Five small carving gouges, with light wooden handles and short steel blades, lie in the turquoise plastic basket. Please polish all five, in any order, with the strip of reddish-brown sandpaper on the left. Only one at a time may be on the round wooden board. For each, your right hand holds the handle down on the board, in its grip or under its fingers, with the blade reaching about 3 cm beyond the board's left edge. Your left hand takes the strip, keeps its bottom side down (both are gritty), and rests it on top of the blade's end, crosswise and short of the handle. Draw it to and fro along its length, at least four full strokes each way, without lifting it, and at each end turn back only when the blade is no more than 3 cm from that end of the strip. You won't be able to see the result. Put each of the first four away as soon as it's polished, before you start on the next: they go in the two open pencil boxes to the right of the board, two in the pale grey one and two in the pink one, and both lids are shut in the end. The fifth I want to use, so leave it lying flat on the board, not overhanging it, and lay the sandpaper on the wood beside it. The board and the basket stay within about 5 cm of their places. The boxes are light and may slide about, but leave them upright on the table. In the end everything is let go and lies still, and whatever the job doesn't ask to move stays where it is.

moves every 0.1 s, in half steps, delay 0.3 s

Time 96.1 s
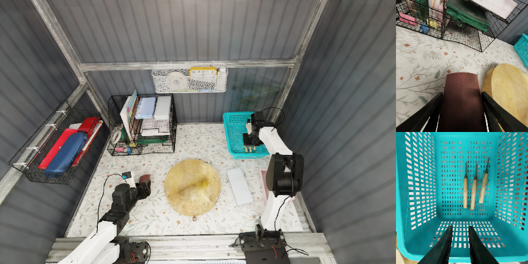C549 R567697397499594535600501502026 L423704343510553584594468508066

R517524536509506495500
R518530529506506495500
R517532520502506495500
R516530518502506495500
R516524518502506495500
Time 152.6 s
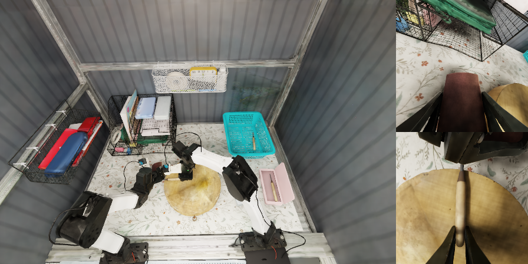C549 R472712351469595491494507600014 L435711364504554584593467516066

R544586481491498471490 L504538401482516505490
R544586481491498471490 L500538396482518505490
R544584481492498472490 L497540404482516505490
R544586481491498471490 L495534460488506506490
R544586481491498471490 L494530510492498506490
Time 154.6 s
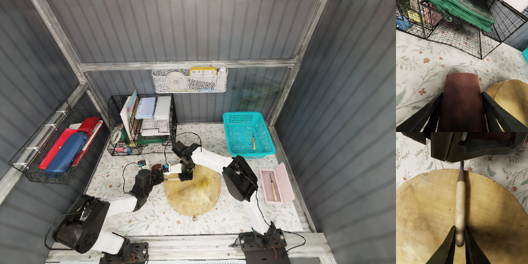C549 R472712351469595491494508600014 L435711362505554584593467515066

R544584481491498471490 L499538408482516505490
R544584481492498472490 L496538407483516507490
R544584481492498472490 L499538428483512507490
R544584481491498471490 L495528455488508506490
R544584481491498471490 L489520474489502506490
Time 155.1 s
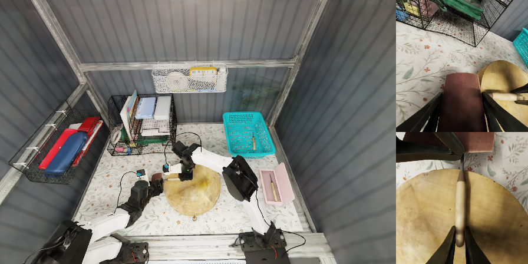C549 R472712351469595491494508600014 L437710347513554583594467507066

R544584481492498472490 L488512481491500505490
R544584481492498472490 L488506486494500505490
R544584481491498471490 L487504489496498505490
R544586481491498471490 L487500493
R544584481492498472490 L487496498499498503490
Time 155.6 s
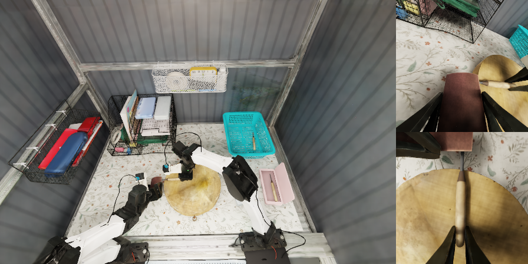C549 R472712351469595491494508600014 L437709343515555582594467505066

R544584481492498472490 L488494499
R544584481492498472490 L487494500499496503490
R544584481492498472490 L490496498
R544584481491498471490 L491502496
R544584481491498471490 L490506494
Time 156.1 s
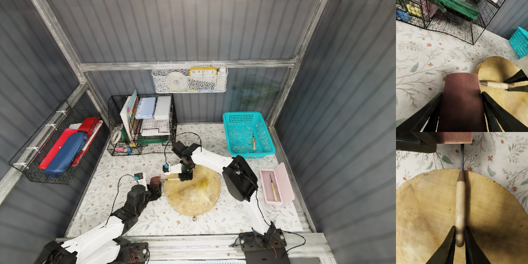C549 R472712351469595491494508600014 L437707343514554583594467506066

R544584481491498471490 L493508495
R544584481492498472490 L493506495
R544584481492498472490 L493506495
R544584481491498471490 L493506495
R544584481491498471490 L494504497
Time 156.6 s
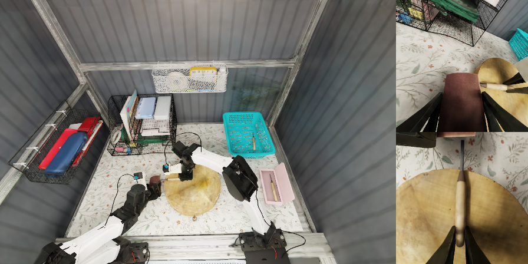C549 R472712351469595491494508600014 L436706343513554583594467506066

R544584481491498471490 L495504498
R544584481491498471490
R544584481491498471490
R544584481491498471490
R544584481491498471490
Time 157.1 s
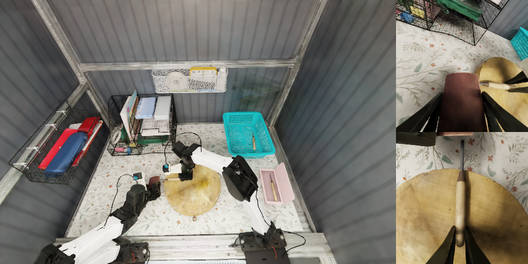C549 R472712351469595491494507600014 L435707342512555583594468507066

R529558487494500480490 L488498502
R516530492497500490490 L472494503
R504506498499500498490 L463492503
R502502499 L478496498
R523480497 L480498497496510500490
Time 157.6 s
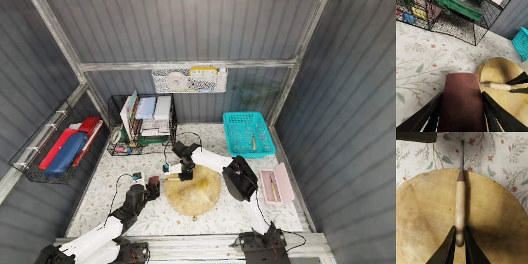C549 R472712351469595491494507600014 L433707343511555583594468508066

R542458494 L476498497496510500490
R553446493 L470496500497508499490
R577442487501512497490 L490494498499510498490
R590444491504526500490 L509496500499512498490
R585454494505530502490 L515496499499512498490
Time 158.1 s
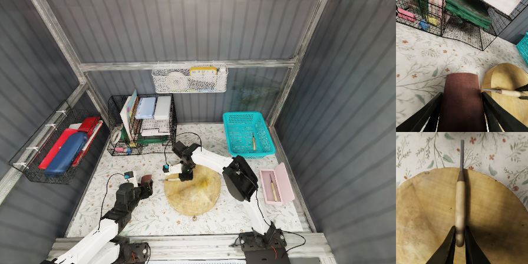C549 R474711350470595490493509599014 L424705344508555583594469512066

R580464501508536503490 L512496501501508497490
R579474504508540503490 L510494502
R574480504507540501490 L508494503
R578478507510542502490 L506494503
R581476507510544502490 L505496502
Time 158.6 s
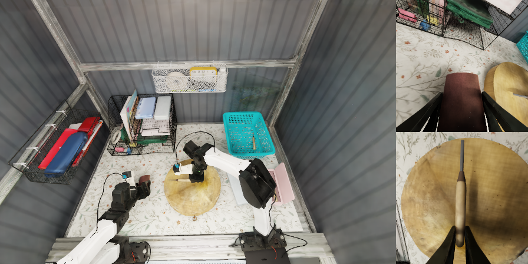C549 R489705345471595492505510599014 L423705343510556582595469509066

R577478505510542502490 L503496501
R580478506510542502490
R583482504510544502490
R581484503509540500490
R582484502511542499490
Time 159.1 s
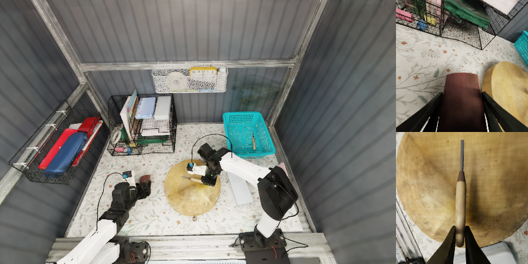C549 R505704342472596498529510595014 L424704343512555582594468507066

R584484501511542499490
R580488498508540498490
R585486498508542498490
R588488495506542499490
R584492492505540497490
